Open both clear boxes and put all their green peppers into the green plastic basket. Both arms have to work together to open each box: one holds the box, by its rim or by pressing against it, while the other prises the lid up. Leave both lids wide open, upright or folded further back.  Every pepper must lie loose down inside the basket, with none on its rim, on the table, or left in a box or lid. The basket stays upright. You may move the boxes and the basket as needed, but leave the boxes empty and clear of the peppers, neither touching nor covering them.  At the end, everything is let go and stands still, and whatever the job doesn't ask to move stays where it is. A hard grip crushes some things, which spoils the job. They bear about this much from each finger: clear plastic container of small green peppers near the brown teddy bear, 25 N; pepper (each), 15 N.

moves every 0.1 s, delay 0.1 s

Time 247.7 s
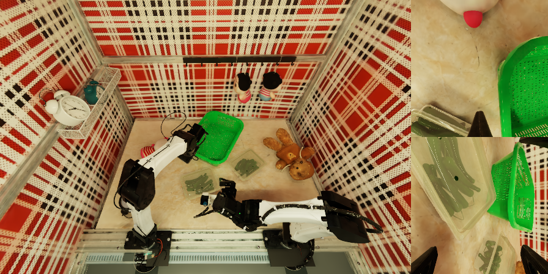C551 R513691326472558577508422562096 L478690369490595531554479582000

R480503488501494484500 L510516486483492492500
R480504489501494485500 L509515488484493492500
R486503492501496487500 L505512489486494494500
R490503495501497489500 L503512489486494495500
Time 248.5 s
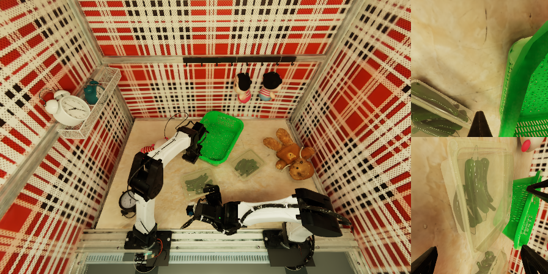C551 R502695321477564573486423563096 L484697367504599512543488589000

R492502497501496493500 L500508492490496497500
R494501498500497494500 L498506492491496499500
R496500499500498495500 L497507491491496499500
R495500499500498496500 L497509491490496499500
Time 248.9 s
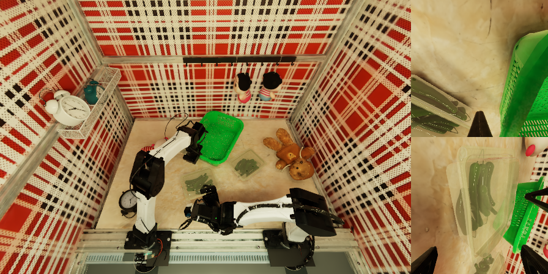C551 R500696321478565573481424562096 L486699367508599508541490591000

R496500499500498497500 L496508492491496499500
R498500499500499497500 L495506492492497500500
R498499499 L495503492494498501500
R498499499 L495502492494498502500
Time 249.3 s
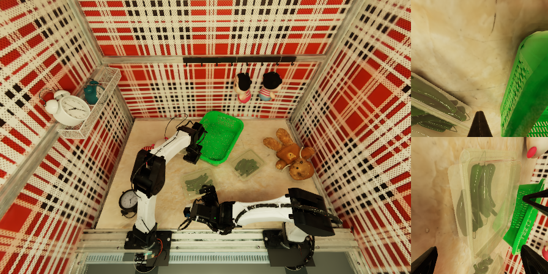C551 R500696321478565572479424562096 L486700367510599505539492592000

R498499499 L494502493495498502500
L494502493495498502500
L494503493495499502500
L496502495496499502500
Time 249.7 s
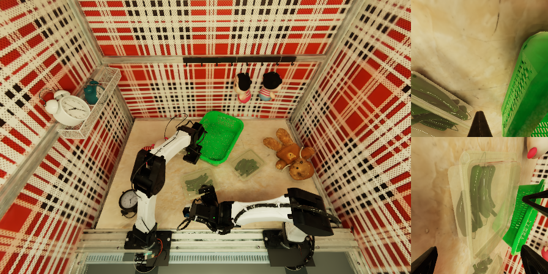C551 R499696321479566572478425562096 L485700366509600502539494592000

L497501497
L499500498
hold
hold
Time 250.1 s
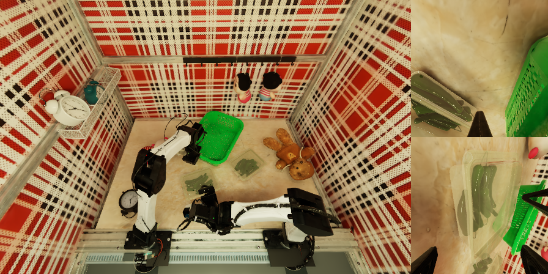C551 R500696321479566572478425562096 L484701365508600500538497592000

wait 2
R498498503 L499502499
R497497505 L498505496
R494495509500499500500 L495509492501499500500
R492493513 L493513488501498500500
R492494516500498500500 L496509491502498499500
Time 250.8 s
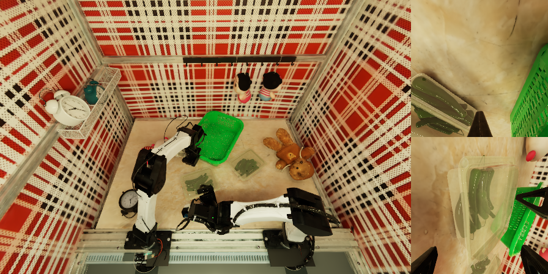C551 R498695322478566572477425561096 L483705362506600496538502593000

R492495517 L500502496505498498500
R493499515 L502497502506499497500
R492500514 L503496501506500497500
R493501510 L503494502505500498500
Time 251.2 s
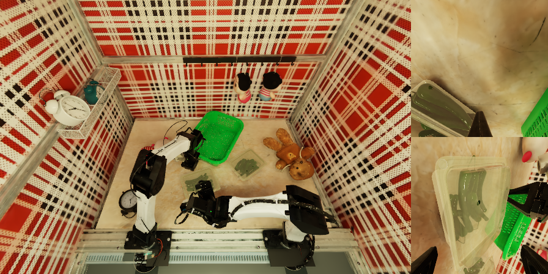C551 R496694327478566572475425561096 L482708360506600496536501593000

R495501508 L503493502505500498500
R496500505 L503492501504500498500
R496499504 L503492499504500498500
R497499504 L504493496504501498500
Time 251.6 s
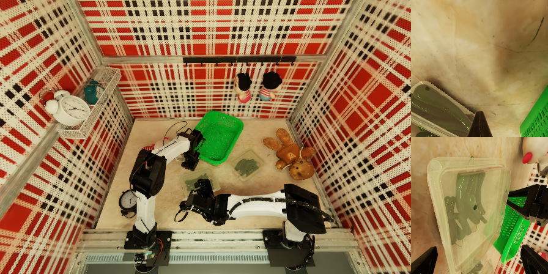C551 R495694328478566572474425561096 L482708360507600497535500594000

R497499504 L505493493503501499500
R498500503 L505493491503501499500
R498500501 L506493491504501499500
L505493490504501499500
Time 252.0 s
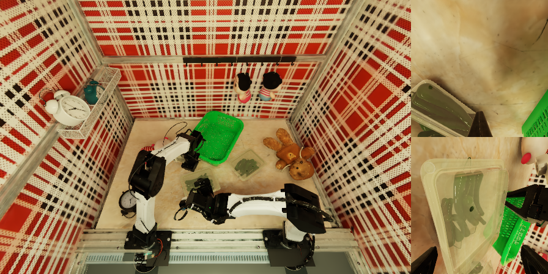C551 R495694329477566572476425561096 L482708358507600497535501594000

L505492493504500498500
R500499500 L504493497504500498500
L503494498503500499500
R500498501 L503494499503501499500
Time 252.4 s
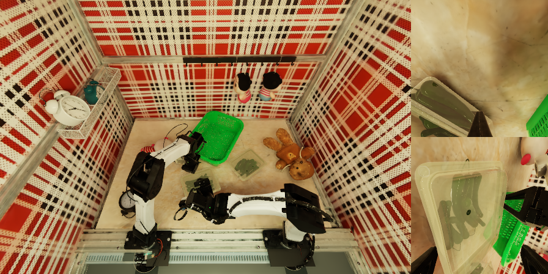C551 R494694329477566572476425561096 L483708356507600498535500594000

R501497501 L503494499503501499500
R502497502499500504500 L503494499503501499500
R504498502497500507500 L503494499503501499500
R506498502495500512500 L502495498503501499500
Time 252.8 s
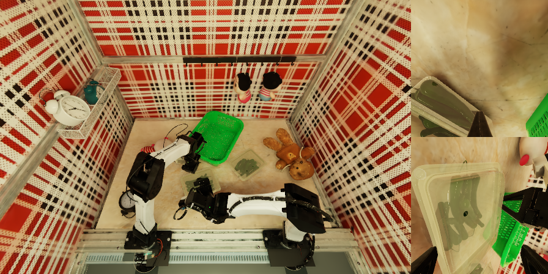C551 R494694329475566571478425562096 L483707356508600499535498594000

R509497501494500517500 L501497498
R509494501494500520500 L501499497
R506493501494501522500 L501501497
R502492500495501519500 L501501496
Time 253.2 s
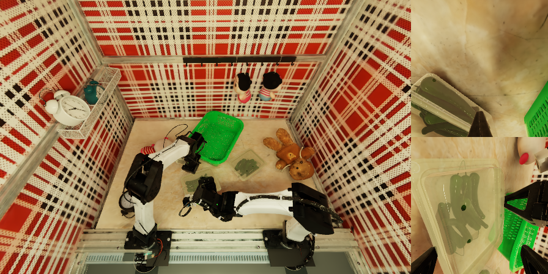C551 R497695330466566567488426567096 L484706356509600501535496593000

R500490500496501516500 L501501495
R499488501497500512500 L501501494
R499485503499501509500 L501501493
R498482506500501507500 L501501492
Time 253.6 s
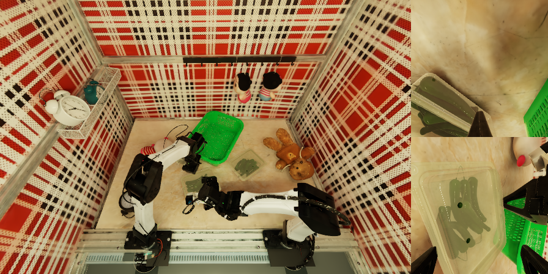C551 R497695330461566564493429570096 L484706356508600502535495593000

R498480508501502507500 L501501492
R498477509501502506500 L501501492
R498475510502502506500 L501502491497501500500
R498473511502502506500 L501502491496501500500
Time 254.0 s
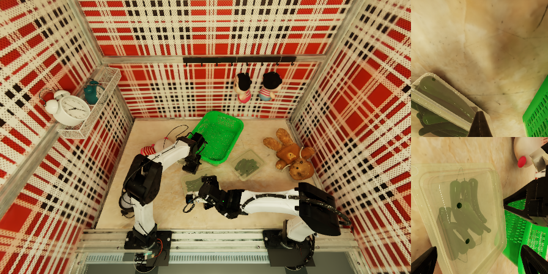C551 R497694331460567562493430571096 L484706356508600504535493594000

R498472512503502506500 L500502491496501500500
R498472512504503506500 L500502491496501500500
R498472512505503507500 L500502491496501500500
R498472513505504507500 L500502491496501500500
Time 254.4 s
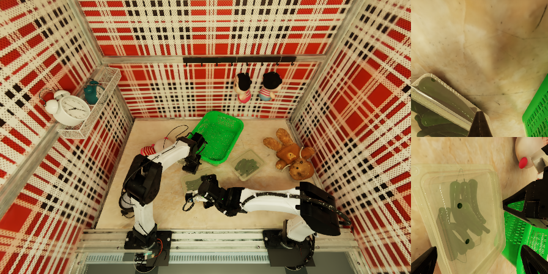C551 R496693331460569560492432573096 L484706356508600504535493593000

R498473513505504507500 L500502491496501500500
R498473512505504507500 L500502492496501500500
R499474513506504508500 L500502492496501500500
R499475513506504508500 L500502492497501500500
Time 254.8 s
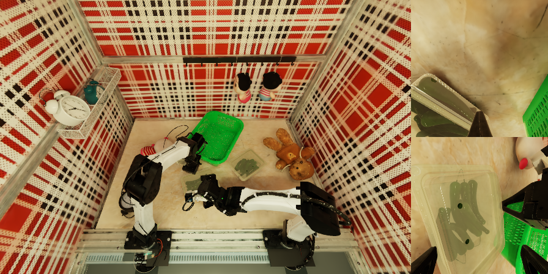C551 R496693331460570560491432573096 L484706356508600504535493593000

R499474513506504508500 L500502493497500500500
R499476513506504507500 L500502493497500500500
R499482510504504505500 L500501498
R499496498 L499498515505499500500
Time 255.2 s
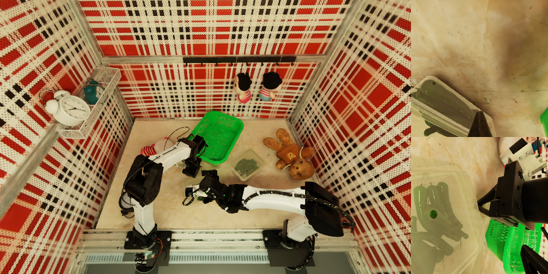C551 R496685337458561567502427568096 L485707348508599493538504593000

R500508491498498497500 L499498522509498500500
R501512490497497496500 L499498522509498500500
R501512491497497497500 L499498522509498500500
R502511493497498497500 L499498518507499500500
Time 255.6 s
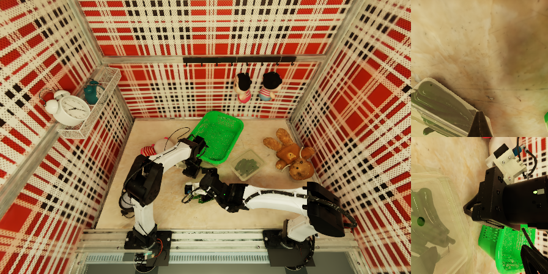C551 R495684336457561567502426568096 L485707350509600496537501593000

R503511495497498497500 L500498513505499500500
R503510495497499497500 L501498508503500500500
R502509496498499498500 L501500503
R502507497
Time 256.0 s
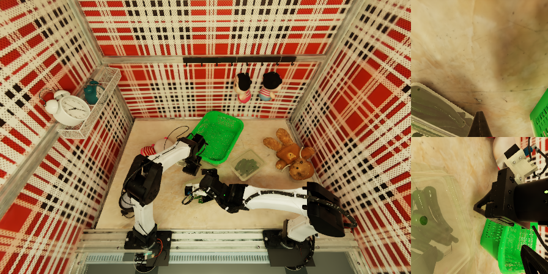C551 R496685335458563566500427569096 L485706353509600501536496593000

R501505499
L500501498
L500501498
R499499501 L500501498
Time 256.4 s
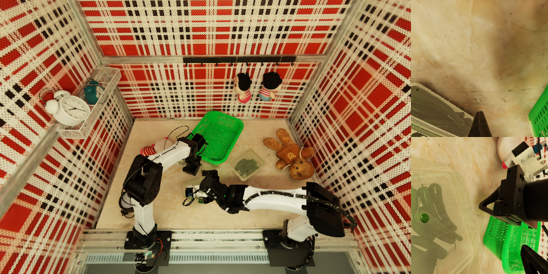C551 R496687334458563565499428570096 L485706353509600501536496593000

L500501498
R499499501 L500501498
L500501498
L500501498
R499499501
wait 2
R499500499 L500501497
R500501496 L500501495
R500502491 L501501491
R501504487 L500501488
R503504485 L501501484
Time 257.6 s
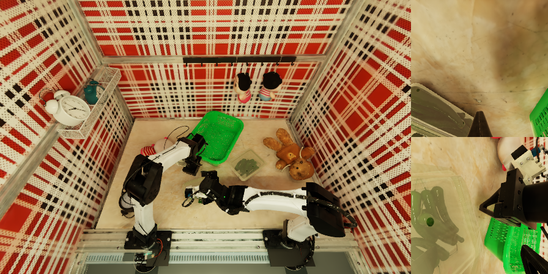C551 R495687332457563564499428570096 L485707352508600499536498593000

R505502486 L503499483
R507497488 L505495485503499499500
R509493490 L506492487504498498500
R510489491 L506492488504498498500
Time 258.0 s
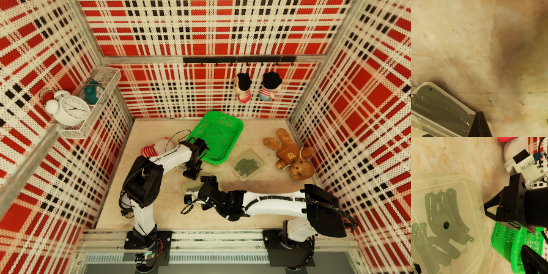C551 R495689327457564564498429570096 L486708347507600497537500593000

R511488491 L506494488503498498500
R511488491 L503491491503499498500
R511489492 L501488495503499498500
R511488495 L494478501507503495514
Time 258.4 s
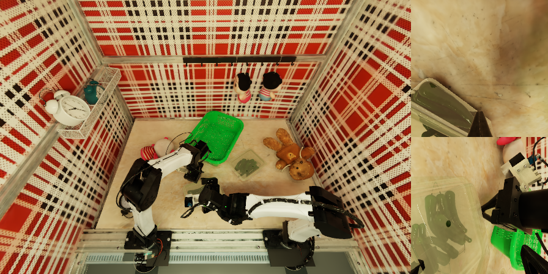C551 R496686324456563564499429570096 L487707344508600498537499593000

R509487498 L488471505509507493508
R507485502 L480466500512513490512
R504483504 L475466497514517488505
R502480506 L473470489515520487513
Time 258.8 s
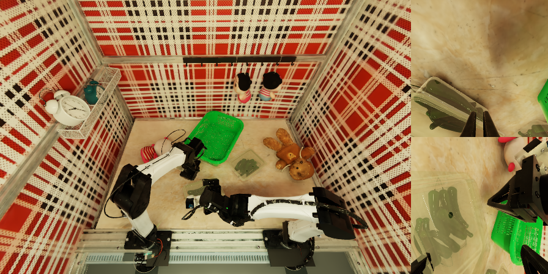C551 R498686323458565564498429570096 L481698344515599507543487589015

R500477507 L477472487517522486509
R500476509 L479476484517523485513
R500476510 L481478482518524485509
R498470519 L482482479518524484514
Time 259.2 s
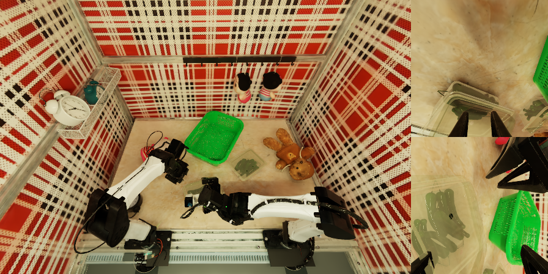C551 R497682324458564564499429570096 L470691339528594517555470578032

R496465525 L484485476519525484510
R492464532 L488490474519525485516
R490470535501498497500 L492493474518525486511
R491484528500497495500 L497495478515522488506
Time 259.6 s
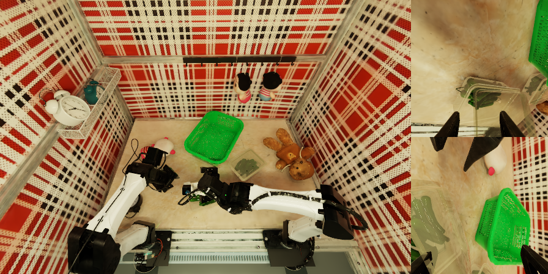C551 R494670334457560567505428569096 L462688331544587524562452562052

R491494529499496494500 L500499477514521488500
R490497531499496494500 L502503474515521488500
R490496530499496495500 L504504475514519489500
R488499533500496496500 L509506478515519488500
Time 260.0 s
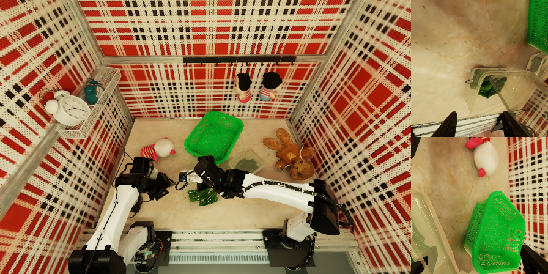C551 R491668345458562566503428569096 L459690323555580525565441548052

R487503534500496497500 L514509482516520488500
R487505531500496497500 L514510486515517489500
R486510532500497498500 L514505492514514491500
R485512533501496499500 L512500500514511492500
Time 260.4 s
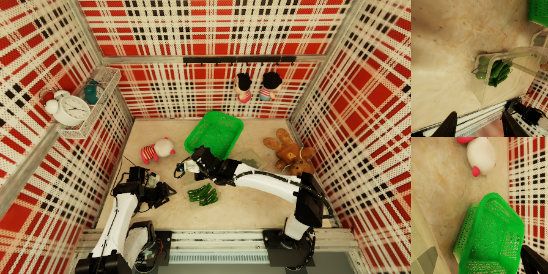C551 R488671355460564565501429570096 L461694317564574521565433535052

R485510529502497500500 L510498504513508493500
R496508528500499501500 L508498505510506494500
R506505526498501502500 L506497505509504495500
R521498522496505503491 L505496505508503496500
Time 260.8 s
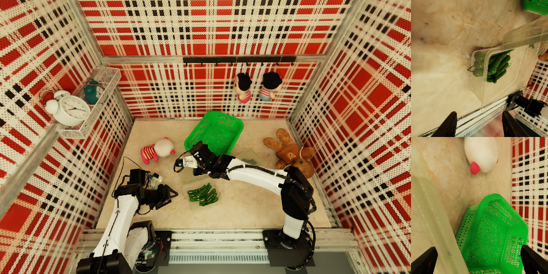C551 R487677363461566564501431572096 L463695316568570521565429527052

R532494517494507504491 L504496505507502496500
R540494509492509504495 L504497504506501497500
R531493500493506503500 L504497504506501497500
R534492497493506503494 L503497503505501497500
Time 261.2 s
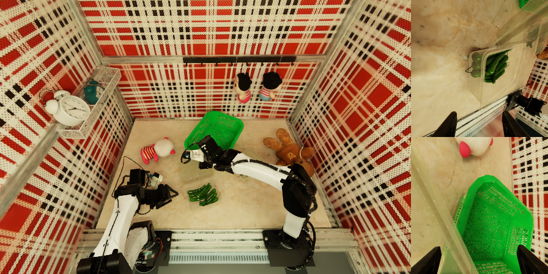C551 R498677369466569564510435575087 L463695317569569522564428525052

R538494498492507503494 L502497503504501498500
R546500497490508502500 L501498502
R539499499491507502500
R538499498491507502491
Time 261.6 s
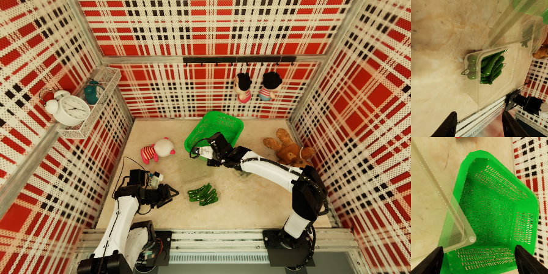C551 R509677371469572563519440578082 L464694318570567524563426522052

R539500496490507503491
R545503495489508503495
R538501495491507502500
R537500495491507502490
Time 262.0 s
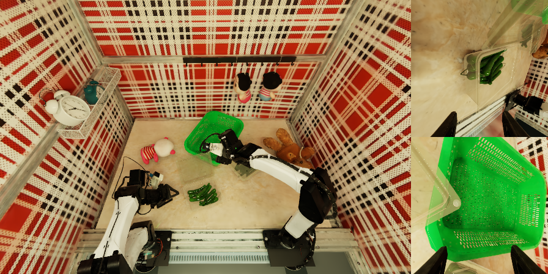C551 R522678372474576560528447580073 L464694318570567524563426522052

R538501495490507502491
R544503494489508503495
R537501494491507502500
R536501493491506502500
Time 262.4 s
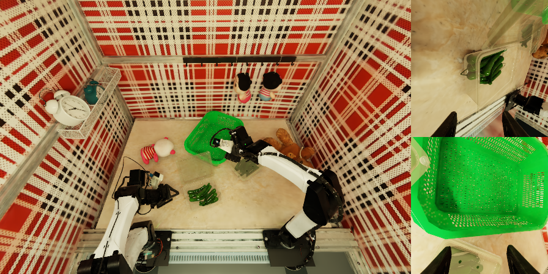C551 R534678374478580556538454580065 L464694318570567524563426522052

R536501492490506503500
R542503492489507503500
R536502492490506502500
R534502491490506503500
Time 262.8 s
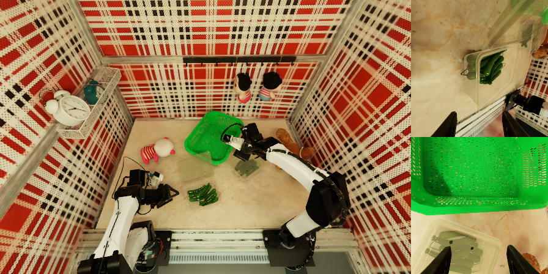C551 R546679375481583552547461579064 L464694318570567524563426522052

R535502491489506503500
R538501492489507504500
R533498493491506503500
R526496493493504503500
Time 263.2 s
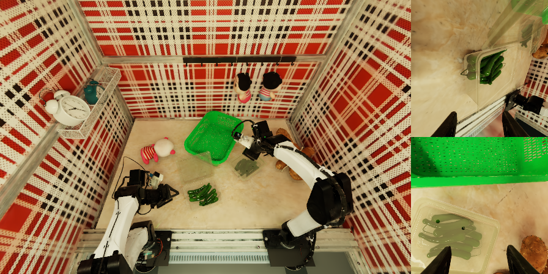C551 R559682375484587546556469577064 L464694318570567524563426522052

R520493494494502503500
R518493496495501503500
R517492497495501503500
R513495496496500502500
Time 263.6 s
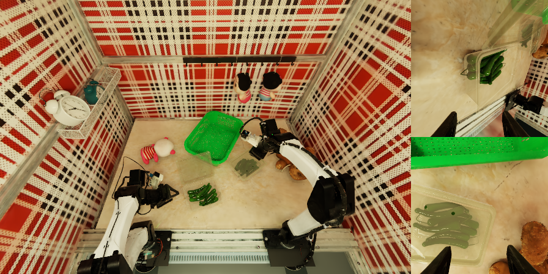C551 R565681375485589543561474575064 L464694318570567524563426522052

R509497495495499502500
R508499495495499501500
R506498495496498501500
R506499496496498501500
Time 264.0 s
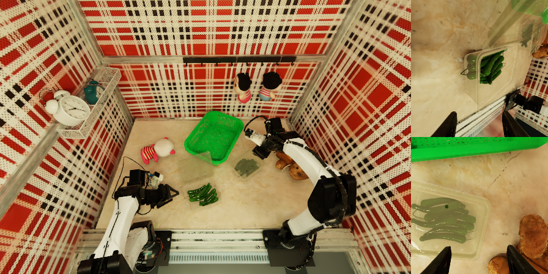C551 R568680375485589542563476574064 L464694318570567524563426522052

R507500496496499501500
R507500497496499501500
R505500497496498501500
R501500497496497501500
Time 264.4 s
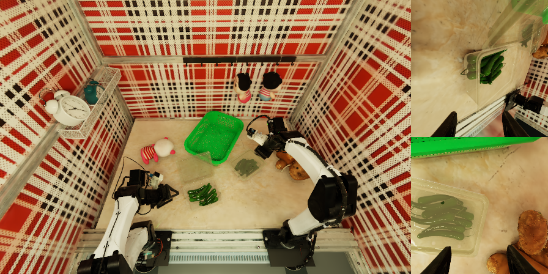C551 R571681375485590541564477573064 L464694318570567524563426522052

R499499496497497501500
R499499496497497501500
R499499496497497501500
R499499496497497501500
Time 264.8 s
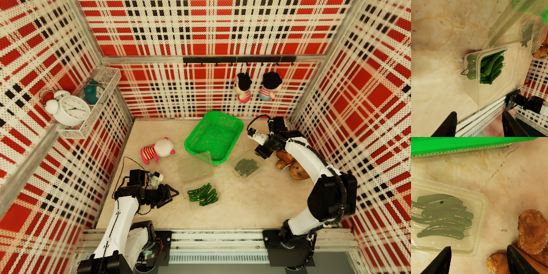C551 R571681374484590540564478574064 L464694318570567524563426522052

R499499497498498500500
R500501497
R500501498
hold
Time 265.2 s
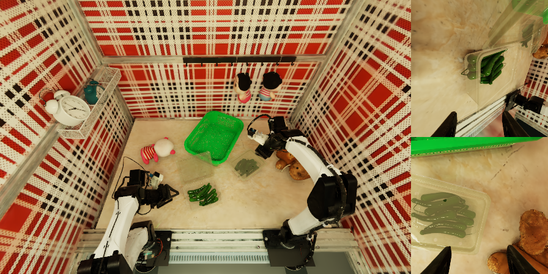C551 R570680374484591538563480575064 L464694318570567524563426522052

hold
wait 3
L503503502
L506507505
L512514510500501500500
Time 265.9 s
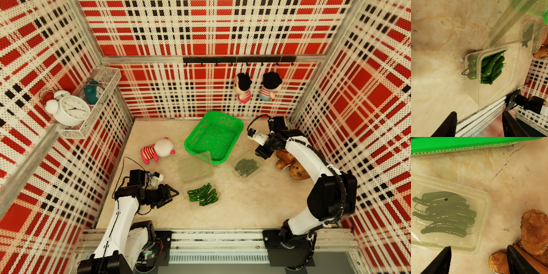C551 R570680373484591538563480575064 L464695317570567524563426523052

L517518517
L518518521502500500500
L516516523503498500500
L511509523504497499500
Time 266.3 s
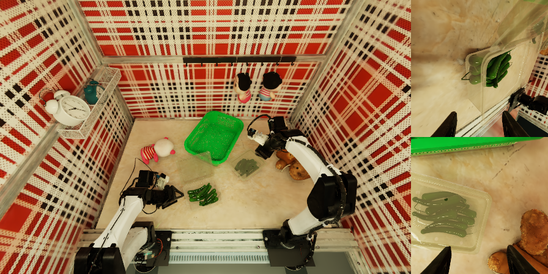C551 R570680373484591538563480575064 L470702319571568518565427522052

L510506520505497499500
L510503518505497499500
L511504514504498499500
L508503512503498499500
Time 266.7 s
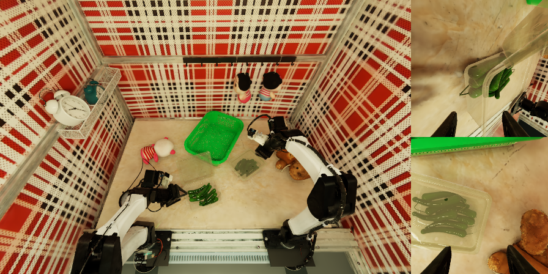C551 R570680373484591538563480575064 L473705321571568520564427522052

L507503511503498499500
L507502510503498499500
L508503509
L507503509
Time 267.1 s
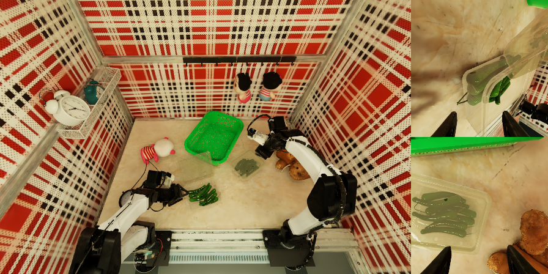C551 R570680374484591538563480575064 L474707323571568521564426522052

L506501509
L505499508
L504498507
L503498506
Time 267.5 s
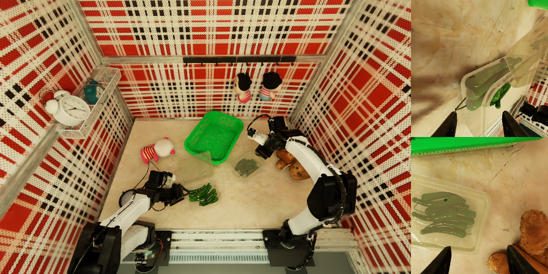C551 R570680374484591538563480575064 L475708324571567522564426522052

L502499505
L502499504
L502499503
L502499502
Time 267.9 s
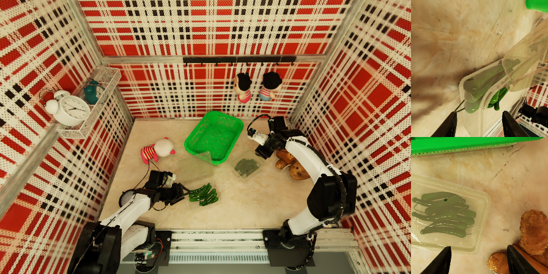C551 R570680374484591538563480575064 L476708324571567523563426521052

hold
hold
hold
hold
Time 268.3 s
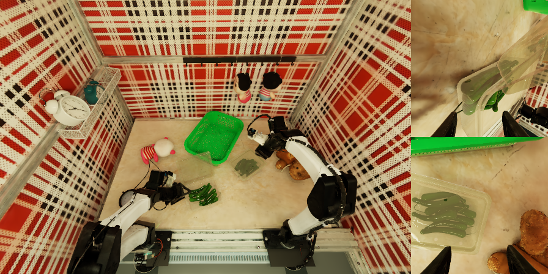C551 R570680374484591538563480575064 L476707325571566523563425521052

hold
L500501500499500501495
L500500500499500501495
L500500500500500500494
L499499500500500500494
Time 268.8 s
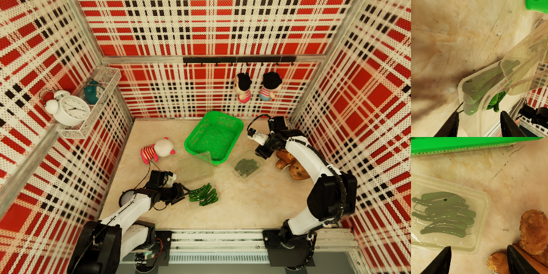C551 R571680374484591538563480575064 L476708325571567523564426521047

L500498500500500500494
L500498500500500500494
L500498500500500500494
L500498501500500500494
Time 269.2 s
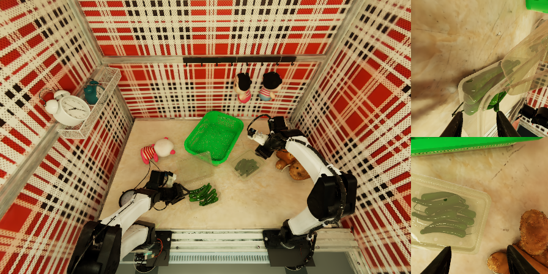C551 R571680374484591538563480575064 L476708324571567522564426522037

L500498501500500500494
L500498501501500500494
L500498502501500500494
L500498502501500500494
